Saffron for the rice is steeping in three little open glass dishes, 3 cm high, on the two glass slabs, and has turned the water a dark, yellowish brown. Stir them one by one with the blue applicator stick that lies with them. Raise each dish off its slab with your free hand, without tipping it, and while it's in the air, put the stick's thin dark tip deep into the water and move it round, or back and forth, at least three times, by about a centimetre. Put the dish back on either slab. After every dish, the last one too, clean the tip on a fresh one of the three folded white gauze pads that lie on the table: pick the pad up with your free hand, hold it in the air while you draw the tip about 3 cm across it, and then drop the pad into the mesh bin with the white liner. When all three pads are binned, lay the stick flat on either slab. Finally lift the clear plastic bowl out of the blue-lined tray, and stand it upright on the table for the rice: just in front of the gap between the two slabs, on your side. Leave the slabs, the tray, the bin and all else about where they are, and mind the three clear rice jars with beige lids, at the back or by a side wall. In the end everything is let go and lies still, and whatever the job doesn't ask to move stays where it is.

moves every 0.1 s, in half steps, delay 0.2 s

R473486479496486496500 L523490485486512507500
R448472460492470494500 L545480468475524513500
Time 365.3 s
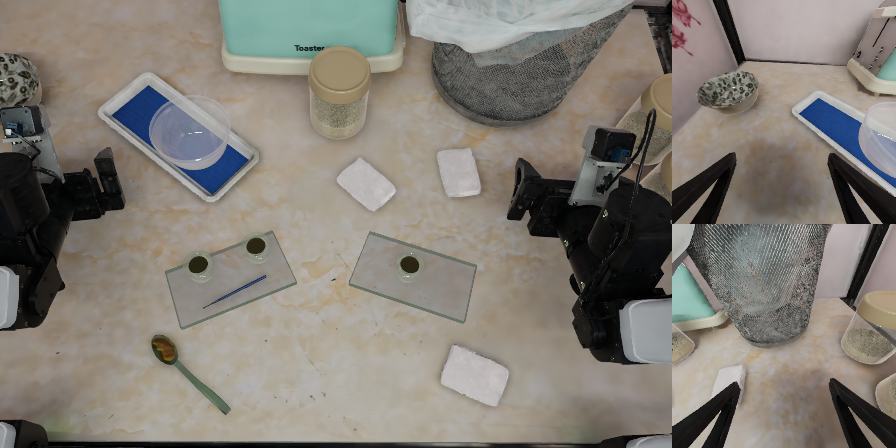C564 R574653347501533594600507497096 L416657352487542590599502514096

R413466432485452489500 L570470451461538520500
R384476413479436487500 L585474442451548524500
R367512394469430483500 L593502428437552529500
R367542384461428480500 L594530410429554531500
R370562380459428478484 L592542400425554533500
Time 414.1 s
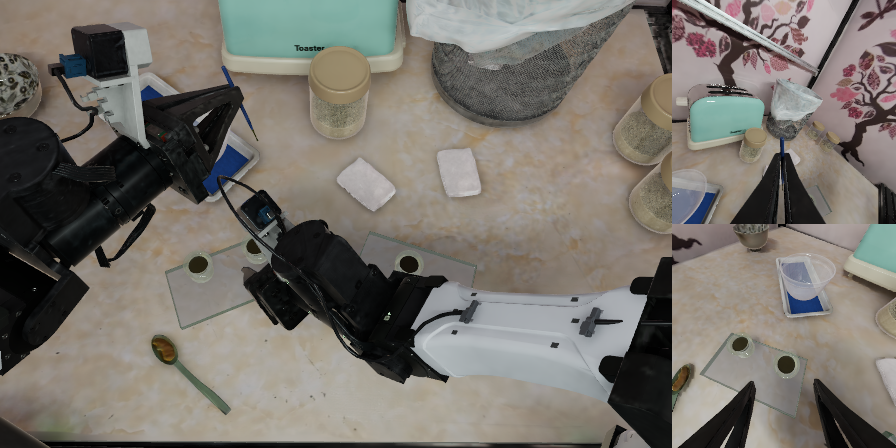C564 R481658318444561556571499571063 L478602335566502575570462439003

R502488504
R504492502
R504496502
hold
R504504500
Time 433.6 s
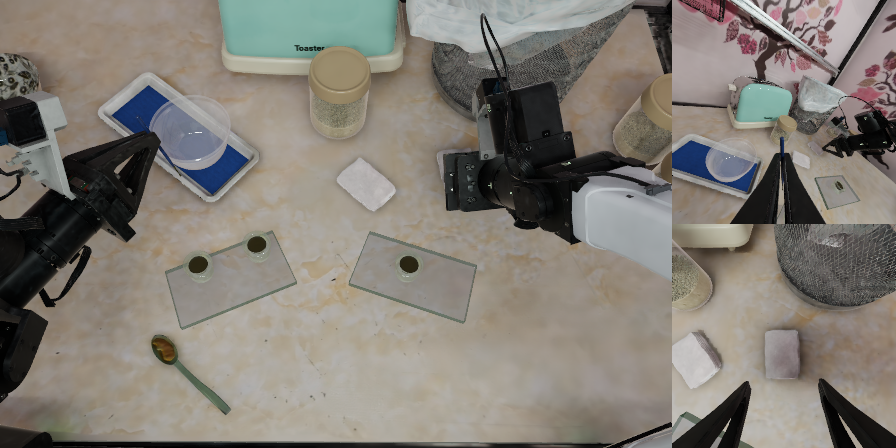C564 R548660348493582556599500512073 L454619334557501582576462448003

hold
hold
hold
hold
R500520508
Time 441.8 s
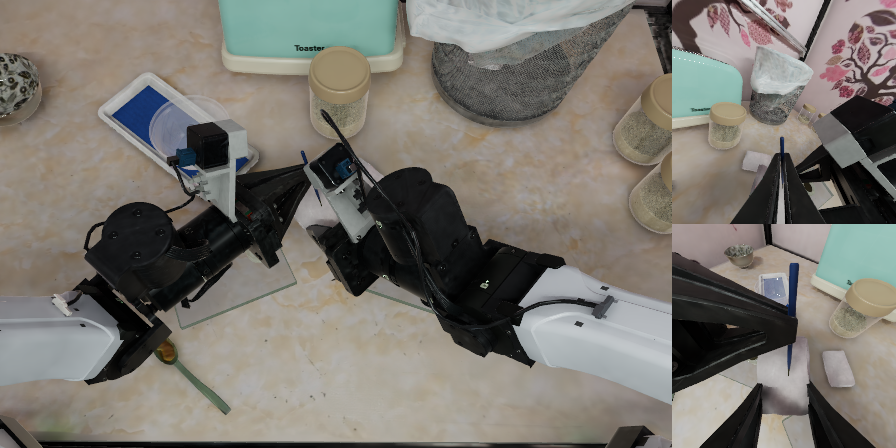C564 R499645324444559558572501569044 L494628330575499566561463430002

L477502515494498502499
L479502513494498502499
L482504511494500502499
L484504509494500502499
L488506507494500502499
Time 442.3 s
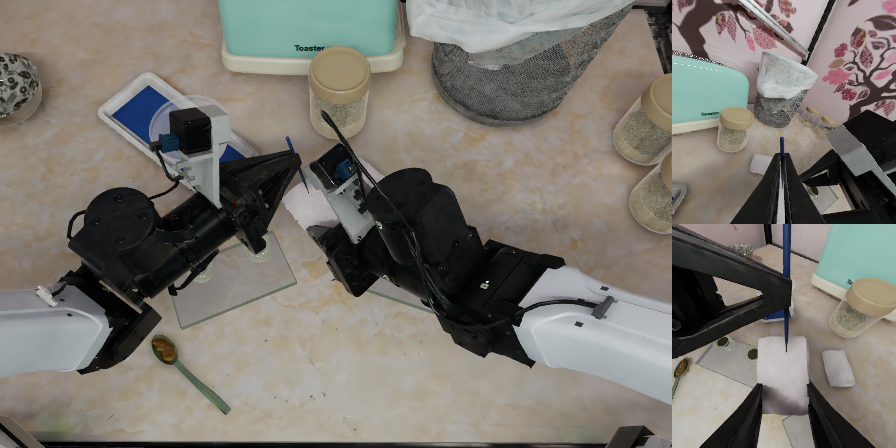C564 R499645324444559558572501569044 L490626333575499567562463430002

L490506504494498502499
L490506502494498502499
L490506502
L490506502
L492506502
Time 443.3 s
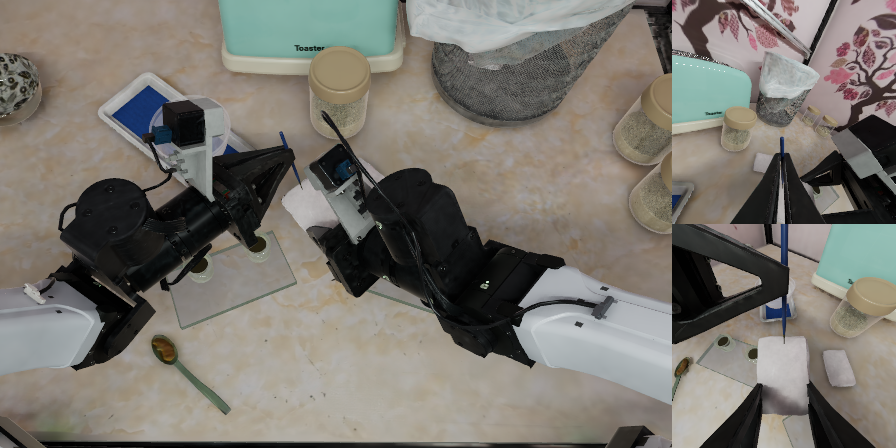C564 R499645323444559558572501570044 L489626334574501567562463431002

L500506500
L500506500
L500506500
L500506498
L500506500
L500504498
L500504498
L500504498
L500504498
L500504500
L500504498
L500504498
L500504500
hold
L502498498
L502494498
L504480496
L506466494
L508454494
L510444496
L486448503506494498499
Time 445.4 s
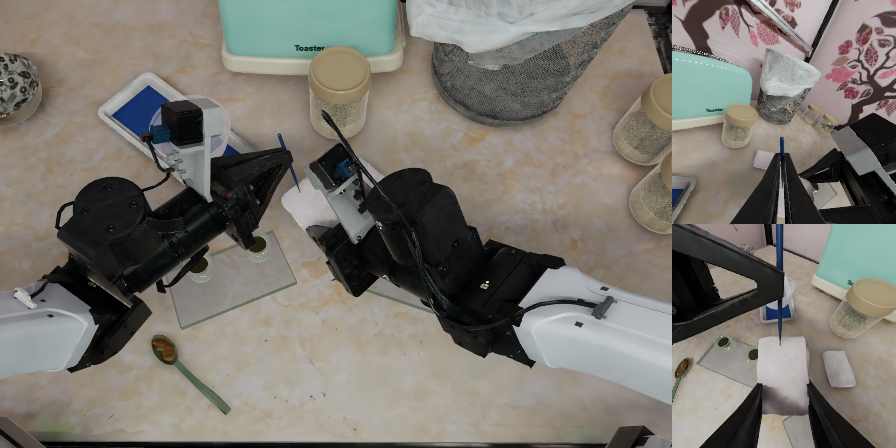C564 R498645324443558558572501570044 L488626333574504567563461432003

R502504498 L462454506508488496499
R522478491500504498490 L444464507510484496499
R541452484500510498490 L430474509508480496499
R580426498500518498490 L454480506506486498499
R609422515498522496490 L478474503508494498499
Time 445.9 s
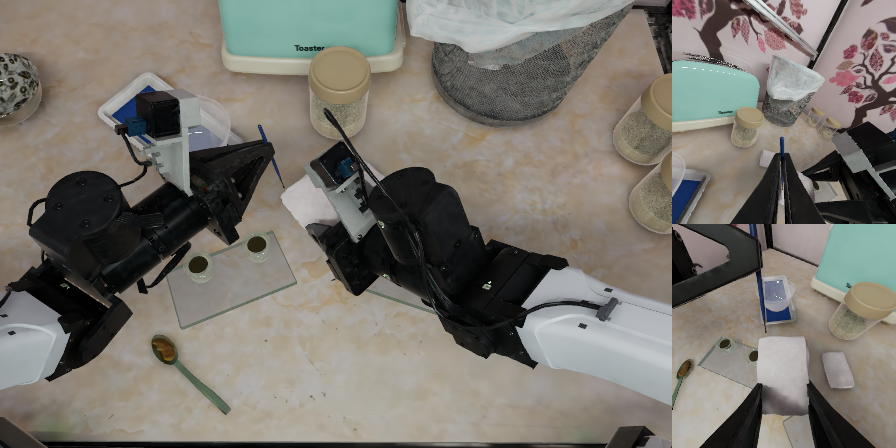C564 R499642323443557559572501569044 L482623333570505571567461437003

R630430530496526494490 L496472500510498496499
R630432530494524492490 L498472502510500496499
R621432525494518492490 L500470500510500496499
R617432521492516492490 L500468502510500496499
R615432521492514492490 L500470500510500496499
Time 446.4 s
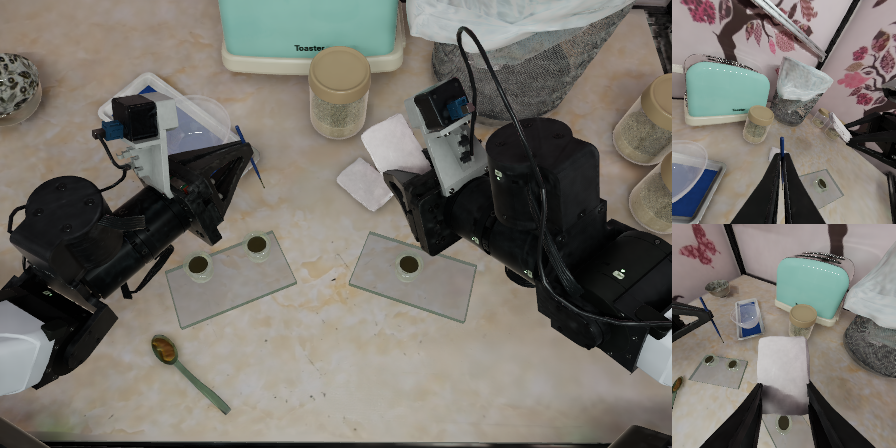C564 R522622330453551572584501554044 L478624334567506574570461440003

R613432519492512492490 L500472502510500496499
R611432517492510494490 L500476502508500498499
R609430517492510496490 L500482502506500498499
R601434527492510498490 L502486502
R596442544490512498490 L502488502
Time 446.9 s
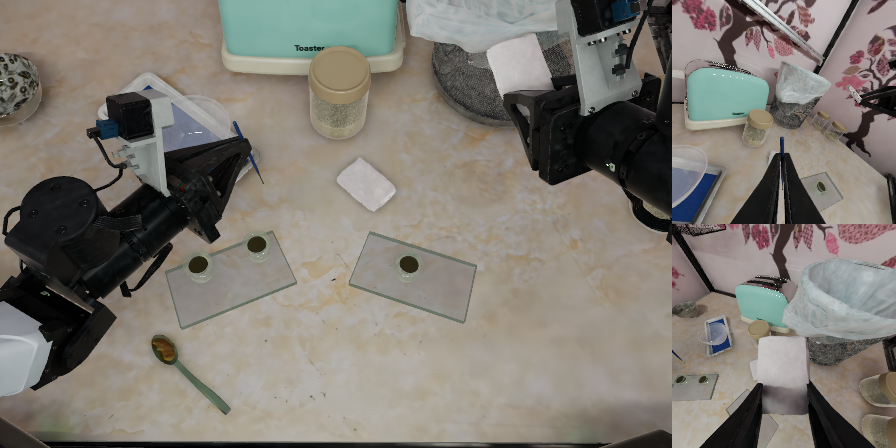C564 R549602338468549581593499537044 L478621334567503574569461439003

R574464577488514501490 L502492502
R555478604490516500490 L502496502
R526500631492516502490
R511514644494520502490
R503514654498524502490
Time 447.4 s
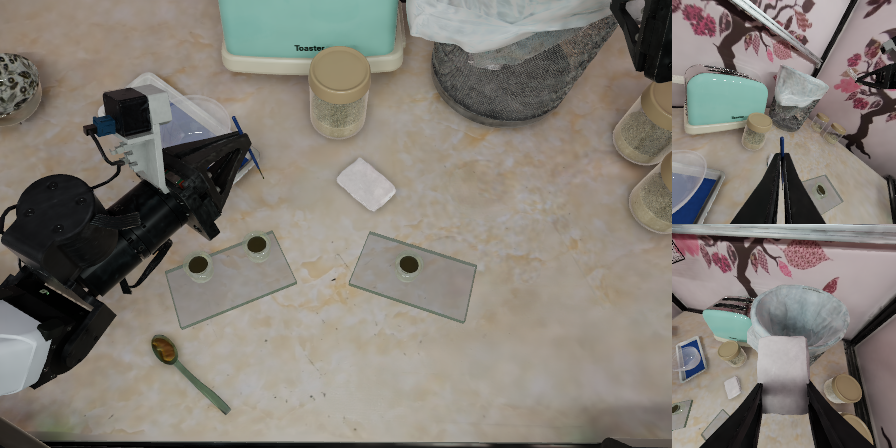C564 R568588353480548585597499524044 L478620334567501574569462438003

R497508660502526502490
R499500644506526504490
R502500628506524504490
R504502578504518502490
R502502540502512502490
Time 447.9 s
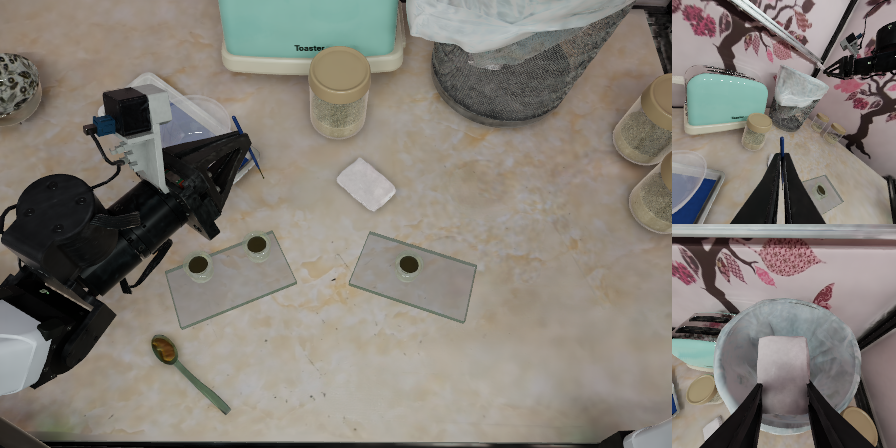C564 R568591383490550586599500511044 L478620334567501574569462438003

R501506514498506500529
R498502510500504500529
R496504510498502500518
R496510508
R496512508
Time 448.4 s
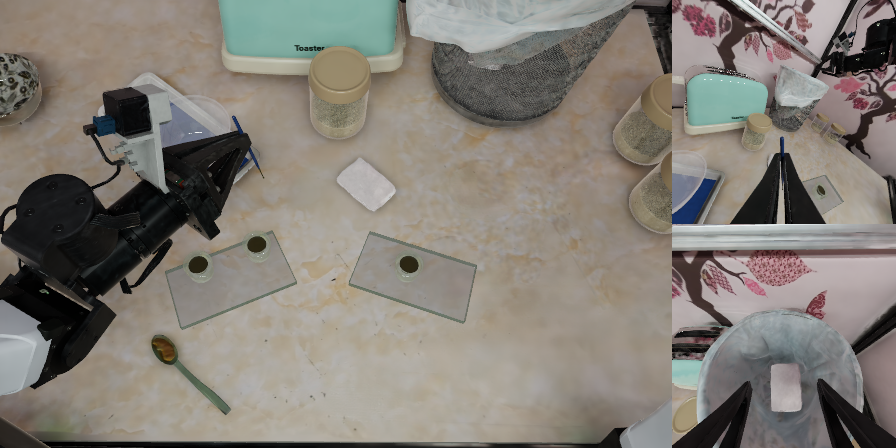C564 R569590389495548588600500505071 L478620334567501574569462438003

R498516504
R498514502
R498508500
hold
hold
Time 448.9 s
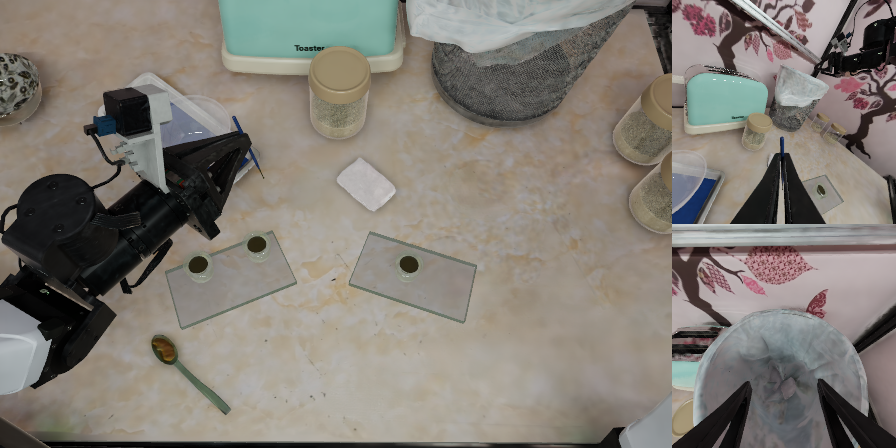C564 R568591391496549587600501505071 L478620334567501574569462438003

hold
hold
R502496458500496500500 L500472500
R504494418500492500500 L500444500
R506490368500486500500 L500416498
R507462340506482500500 L498408494
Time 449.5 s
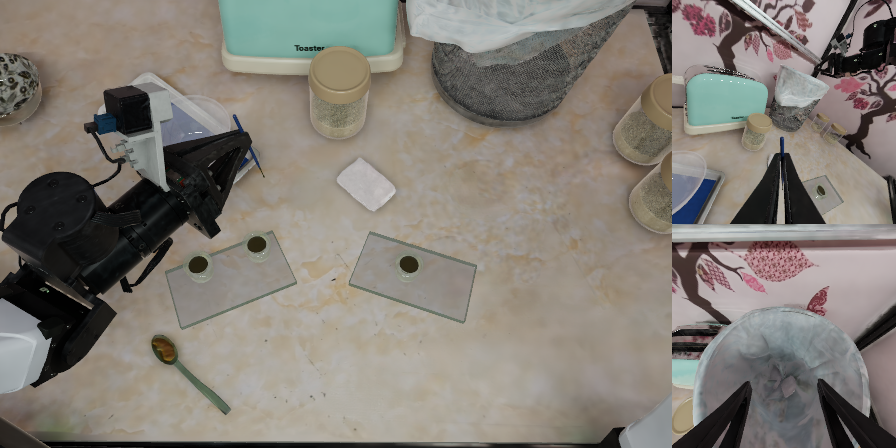C564 R568594389496551586600501505071 L478618335567501574569462438003

R506452330510480500500 L496422496492500504499
R504464330506478498500 L496440496486500509499
R475506341500476496500 L496454498484500509499
R447540352494474496500 L496458498484498509499
R409576386490474496500 L494484498484498509499
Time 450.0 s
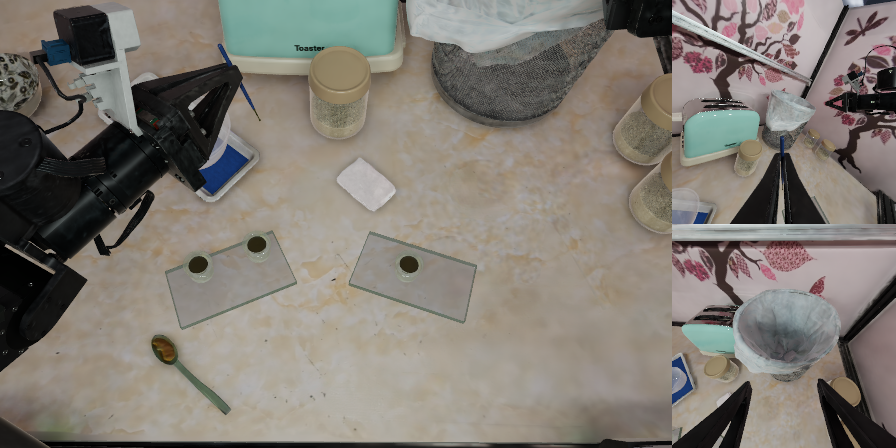C564 R569587357489548587599501513071 L478593335567494574567464436003

R378588417490474496500 L494508498486498509499
R371596446492480498500 L494524496488500507499
R380594461496488498500 L494524498490500504499
R388582469502494500500 L494516498494500502499
R389568473506498502500 L494512498
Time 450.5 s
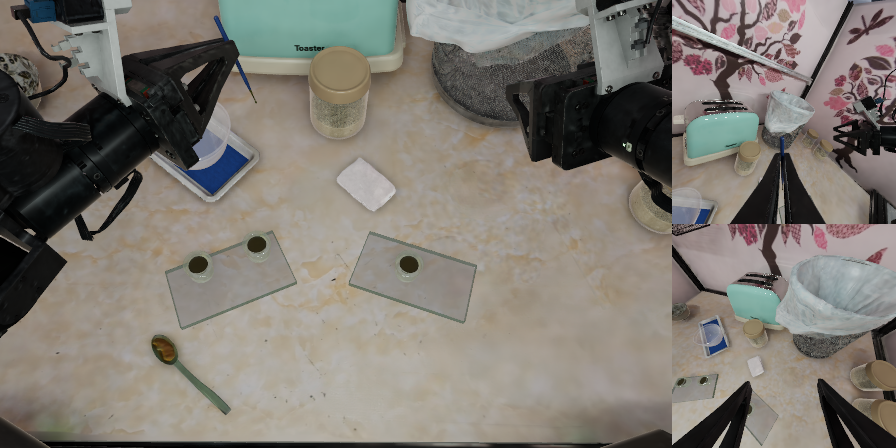C564 R546602336472556578594500534071 L478588335567499574568463437003

R387564477508500504495 L496510496
R385572481506500506495 L498508496
R385578481506500506495 L500506496
R385576481506498506500 L500508498
R381572479506498508500 L500508498
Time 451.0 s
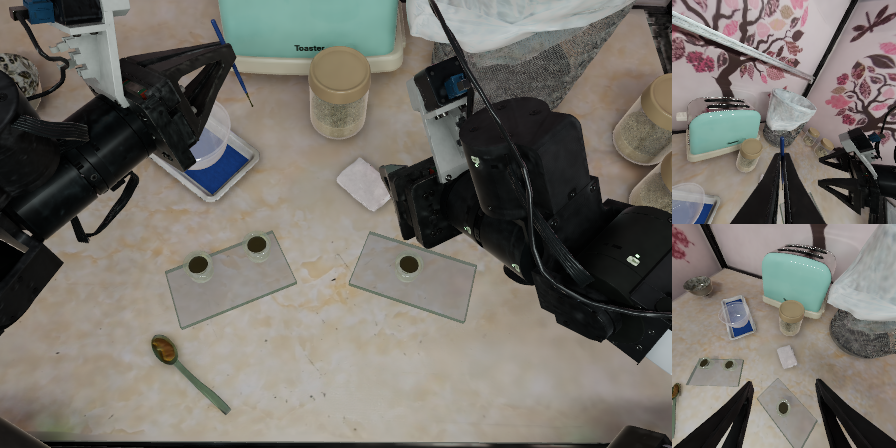C564 R518620326465559573589498545067 L478589335567500574569462438003

R379570479506496508500 L500506500
R379572477504496508500 L500504500
R377570478504496510500
R373562478505494512500
R365550480507494514500
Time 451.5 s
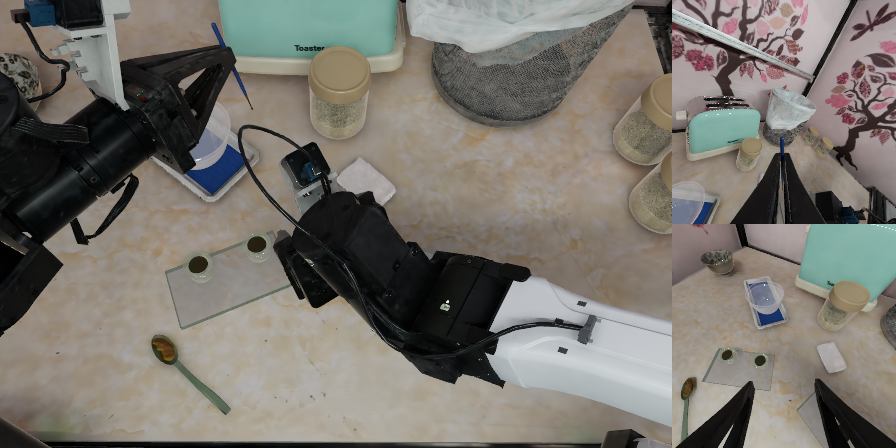C564 R492641319460562568585496553066 L478590335567501574569462438003

R369544482507492514495
R373546482505492514495
R420524492505498512500
R462504502504502510500
R492486508504504508500
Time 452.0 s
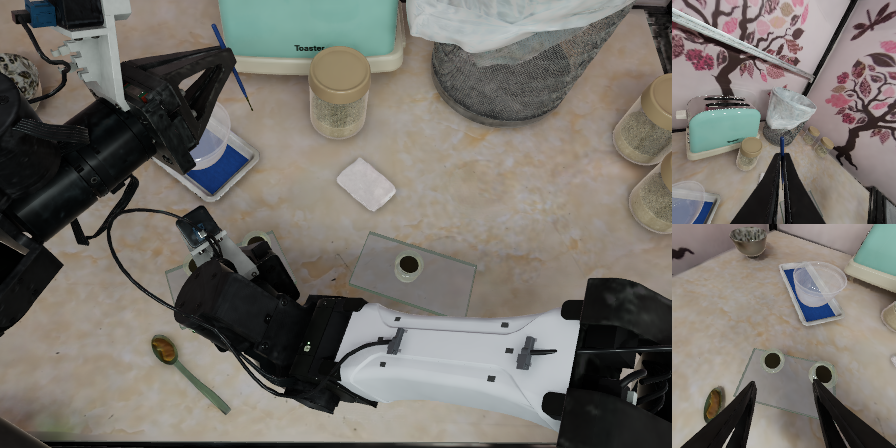C564 R466657312453562563579498561061 L478590335567501574569462438003

R499482512504504508500
R501484512504504506500
R502486510504504506500
R502488508
R502490504
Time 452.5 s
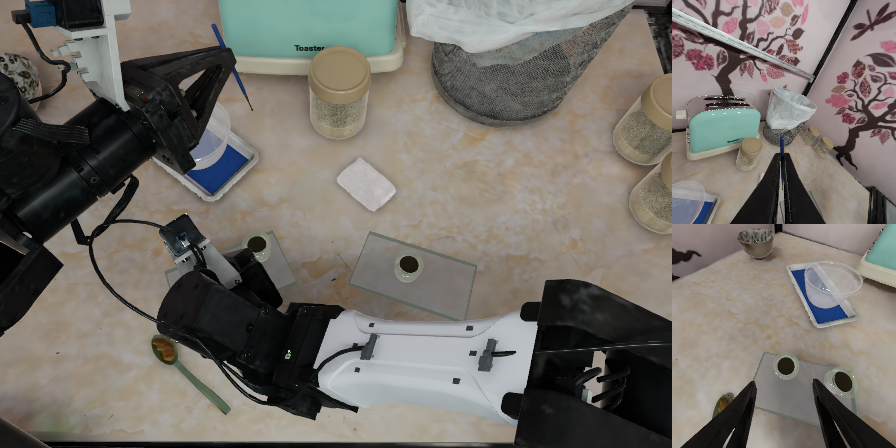C564 R462657311452560564579499561061 L478590335567501574569462438003

R504494502
R504498500
R504498500
R504498500
R504500498
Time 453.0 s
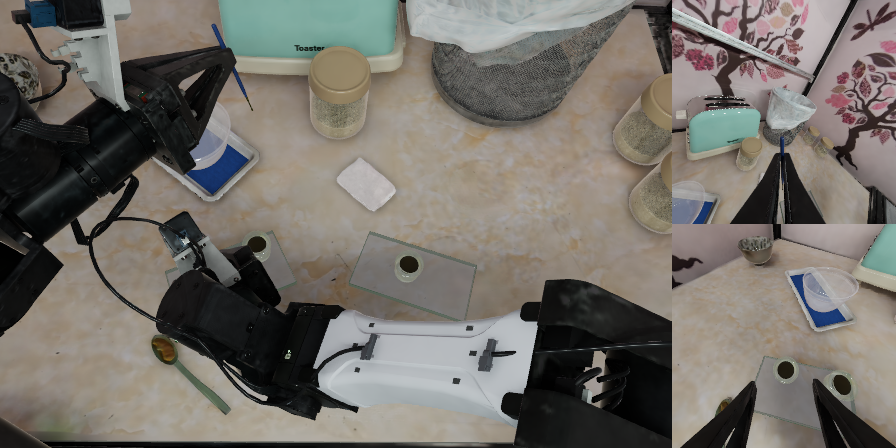C564 R462656312451558565580500560061 L478590335567501574569462438003

R504500498
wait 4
R494528510
R489554519
R483566527
R481580529498500494500
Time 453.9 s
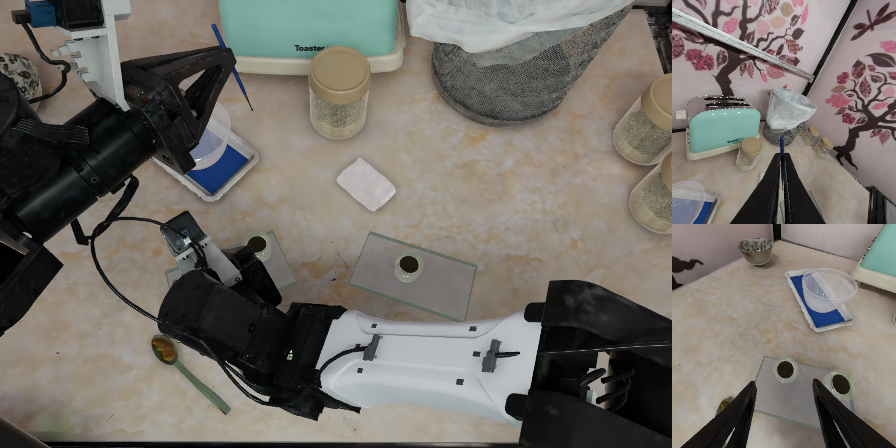C564 R462656312451557565580500560061 L478590335567501574569462438003

R481562525498498494500
R475536521
R473516515
R475516513
R480520507
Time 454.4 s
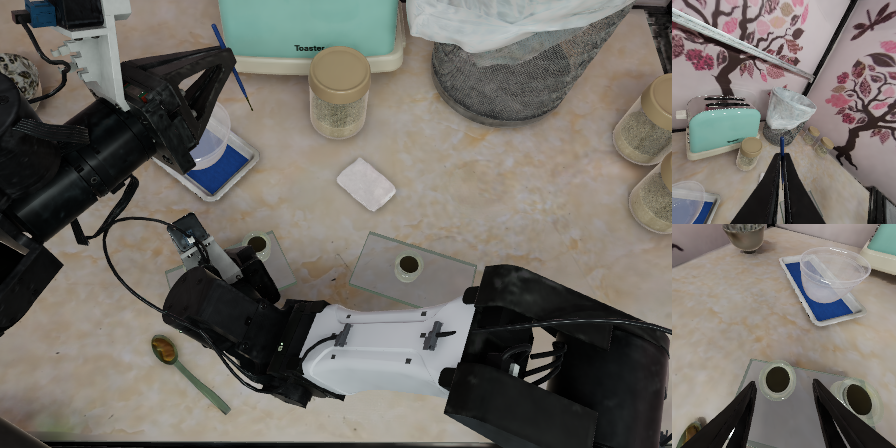C564 R461665317453559566581499558061 L478590335567501574569462438003

R484524505498494498500
R486522503498494498500
R488520503
R488522503
R490522502498496496500
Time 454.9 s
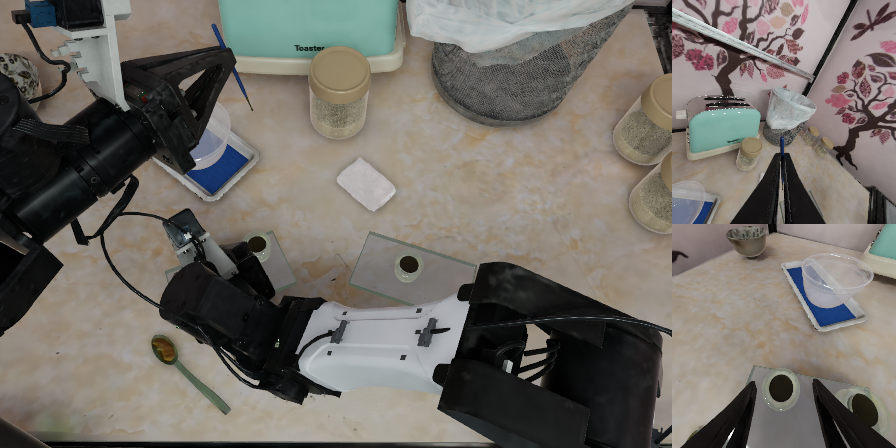C564 R460665317452557566581500559061 L478590335567501574569462438003

R492520502
R494510502
R496502500
hold
hold
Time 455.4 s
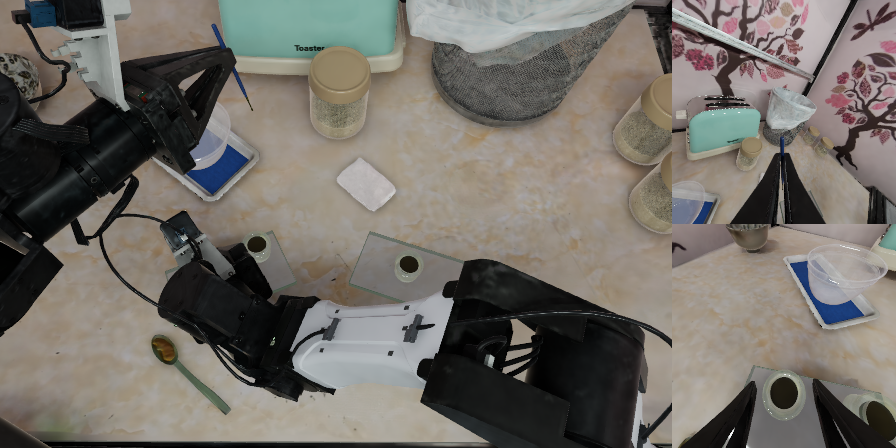C564 R459667318452559565580500560061 L478590335567501574569462438003

hold
hold
R502502500500500500460
R502502500500500500460
R502502500500500500479
R502502500500500498486
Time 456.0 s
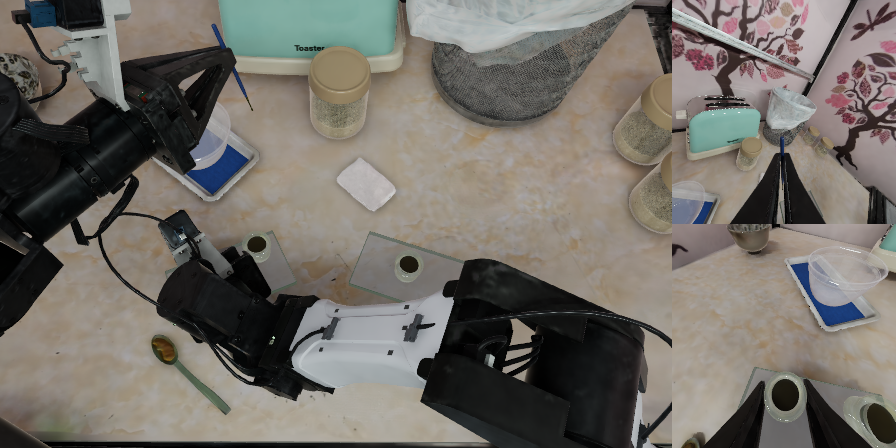C564 R458667318451558565580500560038 L478590335567501574569462438003

R502502500500500500486
R502502500500500500486
R502470500
R504436500
R542408504500496500490
R578382508500494502490
R623388514502490506490 L512532501
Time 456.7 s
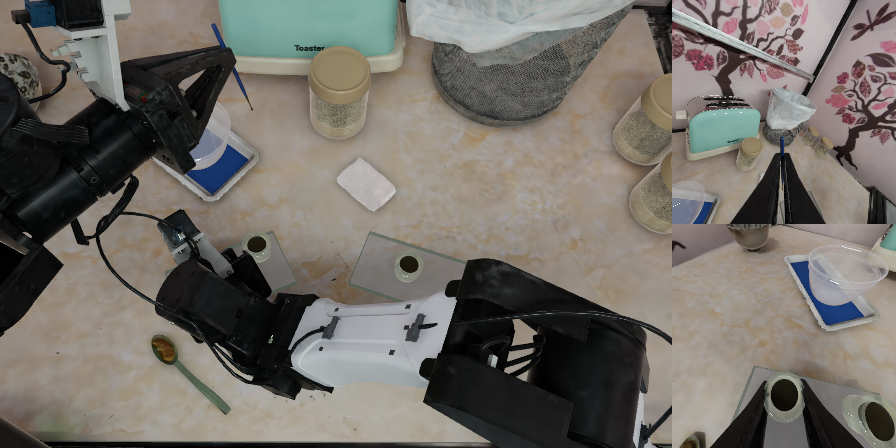C564 R459666318452560564580499560035 L478590335567501574569462438003

R649420515502486504490 L524564501500504502499
R656456507502482500490 L536596500498508502499
R644466503502478500490 L544604502500510500499
R594454506502478504490 L544592500504510498499
R551446512504476508490 L546576496510510494499
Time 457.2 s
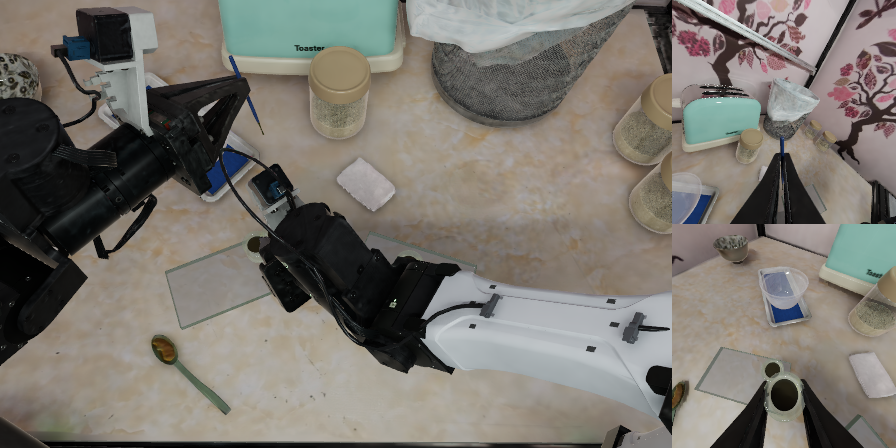C564 R488652322451561562578499562035 L480602335568505573568461438003

R512462501504480506490 L547554486512508493499
R500482490500484502490 L549540476514508491499
R495488484500488502490 L548520466514506491499
R495484488502492504490 L544512464512504491499
R498482492502494504490 L529498477510500494499
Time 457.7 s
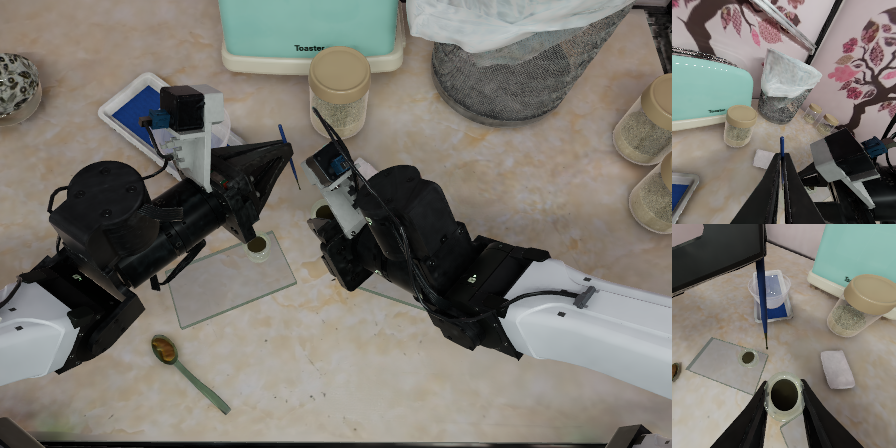C564 R498647325446560559574500568035 L490623332574507567564461434003

R498482494502496504490 L512492491508498494499
R500484494 L502492500504496496499
R500488498
R502496498 L502506500
L502508500
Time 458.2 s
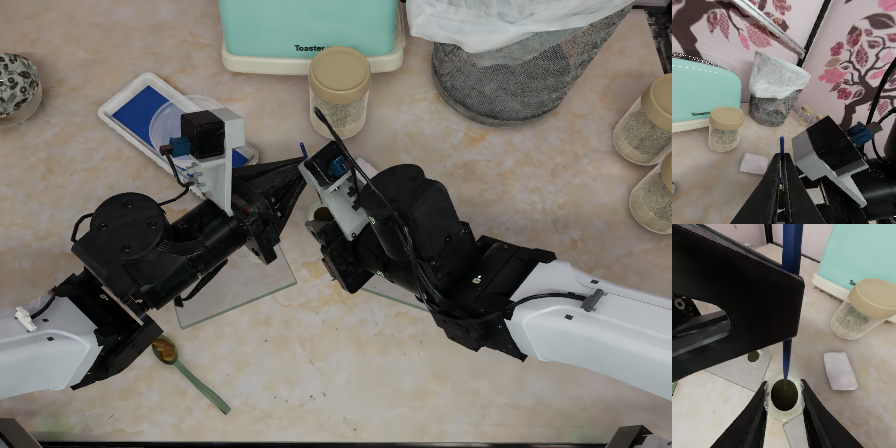C564 R497645324444559558572500570035 L494622328575501566562463431003

L502508500
L502508498
L502506498
L502504498
hold
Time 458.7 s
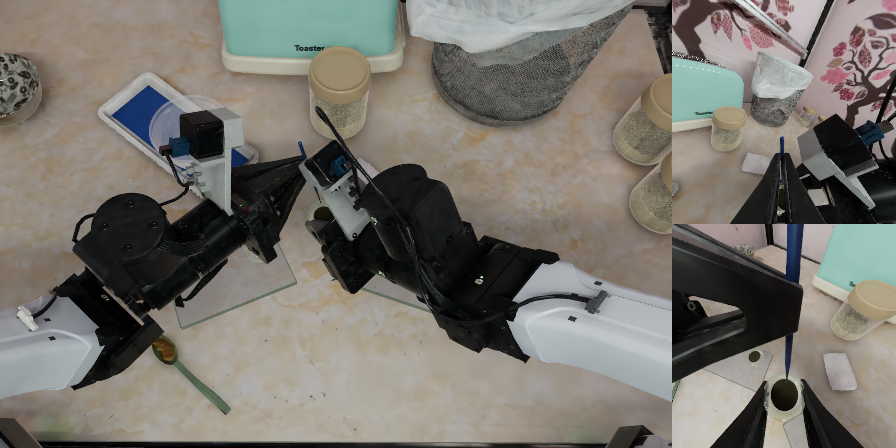C564 R497645324443559557571500570035 L494623329574501567563462432003

hold
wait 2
L502504496
L502508494
L504516492
L504520496
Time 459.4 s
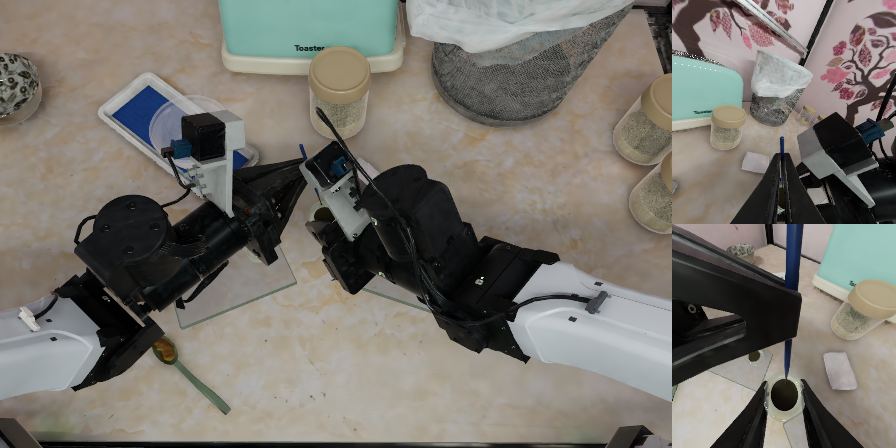C564 R498645324443559557571500570035 L494624328574502567562462432003

L504522498
L502520498
L500512498
L500502500
L494494498506500496499
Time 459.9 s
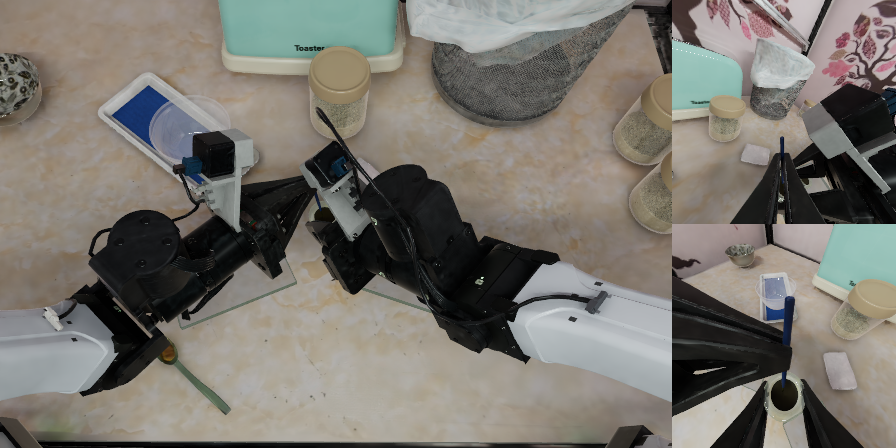C564 R498645324443559557571500570035 L495630327574504567563462432003

L490490494
L494494492
L504492494
L510490504
L515490511
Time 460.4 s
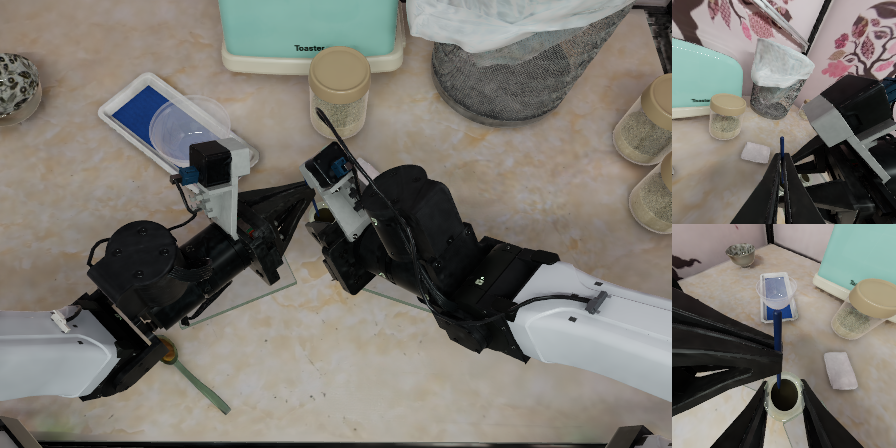C564 R498645324443559557571501570035 L494631326574502567562462432003

L511490518
L507488522
L497488514
R498496502 L490488506
R498496502 L486488501
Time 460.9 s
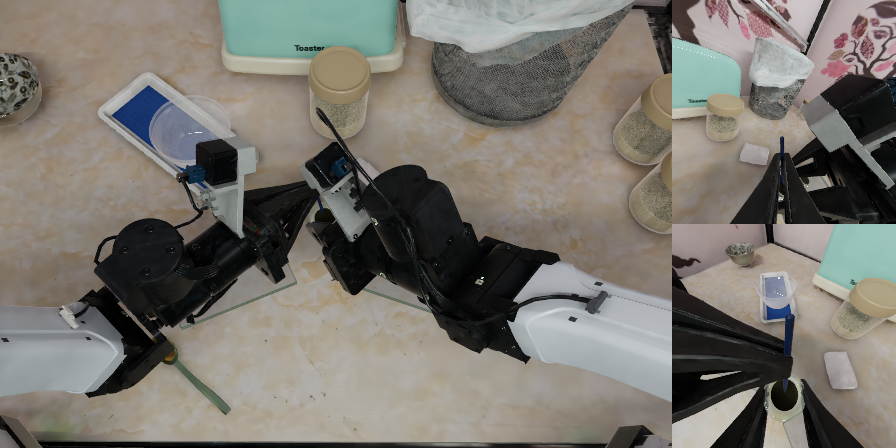C564 R498645324443560557571501570035 L496631326575502566562462431003

R498496502 L486490493
R498496502 L494490490
R498496502 L502490494
R498496502 L510488504
R498496502 L515488511
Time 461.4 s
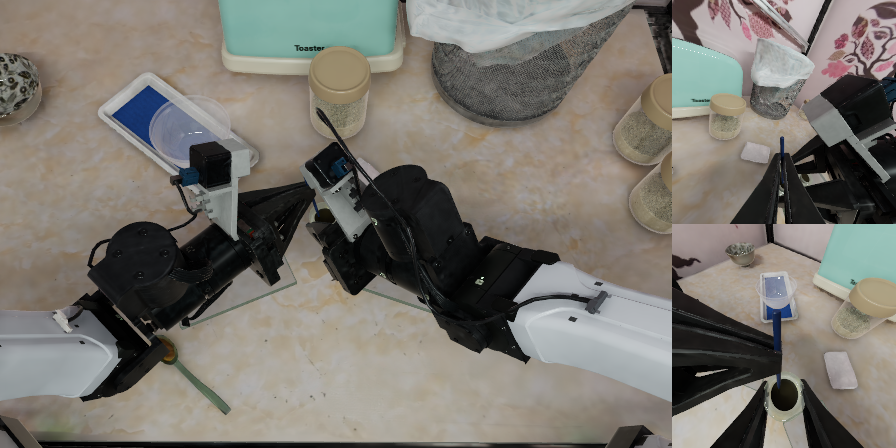C564 R498645324443560557571501570035 L494631326574502567562462432003

R498496502 L511488518
L507488522
R498496502 L497488514
R498496502 L490488506
L488488501
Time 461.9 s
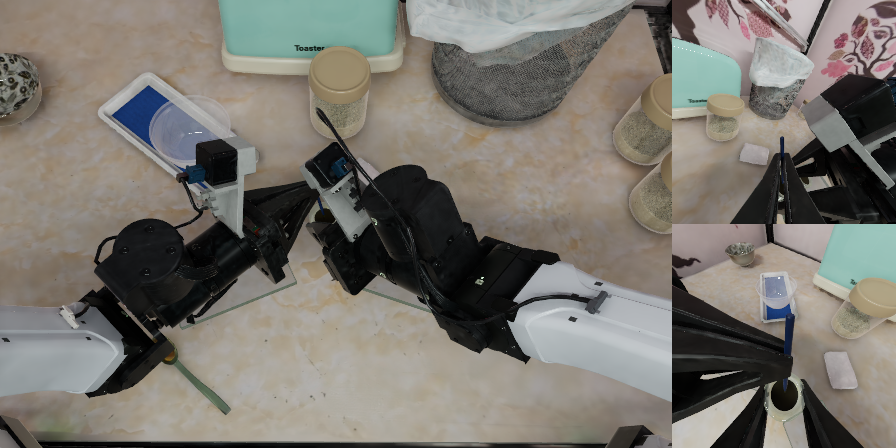C564 R498645324443560557571501570035 L496631326575502566562462431003

R498496502 L486490493
L494488490
R498496502 L502488494
L510488504
L515490511
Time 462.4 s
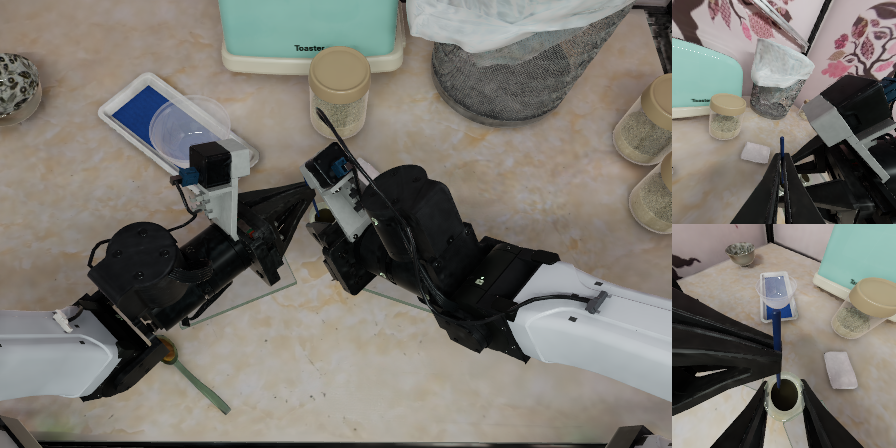C564 R498645324443560557571501570035 L494631326574502567562462432003

L511490518
L507490522
L497490514
L490490506
L488492501
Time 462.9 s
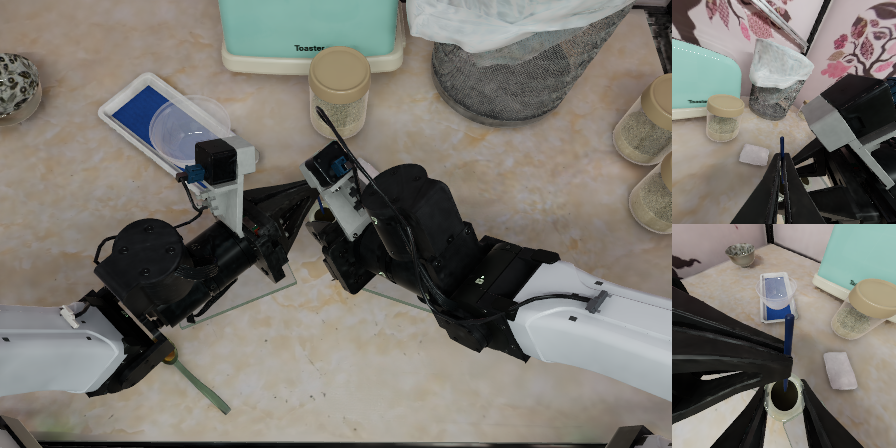C564 R498645324443559557571501570035 L496631327575502567562462431003

L486492493
L492492490
L500492494
L510492504
L515494511
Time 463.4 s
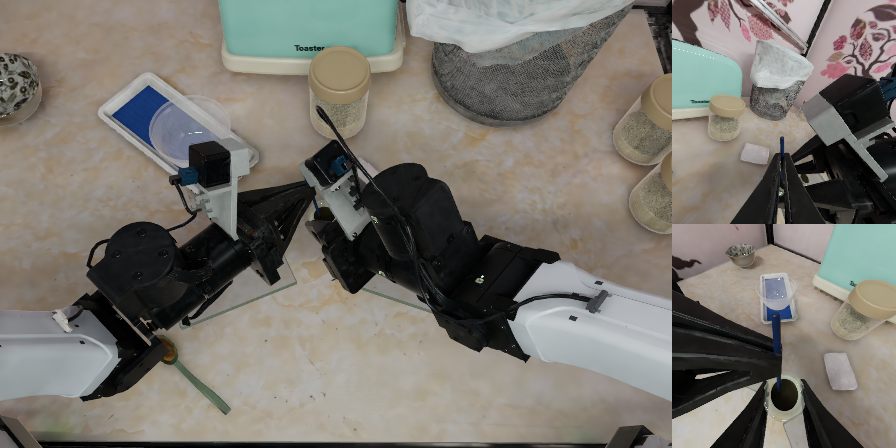C564 R497645324443559557571501570035 L494631326575501567562462431003

L511494518
L507492522
L497494514
L490494506
L492492504
